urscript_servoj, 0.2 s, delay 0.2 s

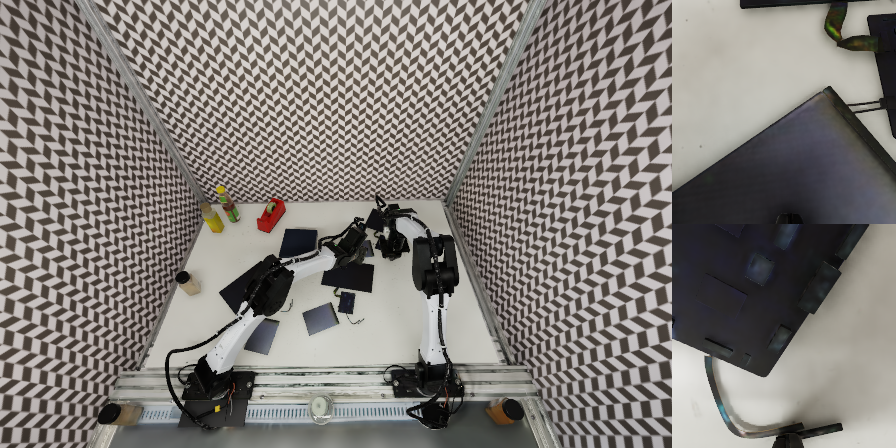R joints 6 127 99 -62 0 1, 420 -261 17, -1 -1 -100, 9 -100 1, 0. L joints -47 144 114 -18 -13 -12, 462 -131 18, 60 -32 -73, -49 -87 -1, 0. Camera -112 -53 880, 64 1 -77, -1 -100 -2
servoj([0.1035, 2.2147, 1.7199, -1.0752, -0.0024, 0.0151]) # right
rq_move(255) # right
servoj([-0.8177, 2.5114, 1.9820, -0.3076, -0.2254, -0.2129]) # left
rq_move(255) # left

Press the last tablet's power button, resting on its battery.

servoj([0.1045, 2.2274, 1.7085, -1.0474, 0.0009, 0.0156]) # right
servoj([-0.8138, 2.5495, 1.9825, -0.3403, -0.2228, -0.2125]) # left
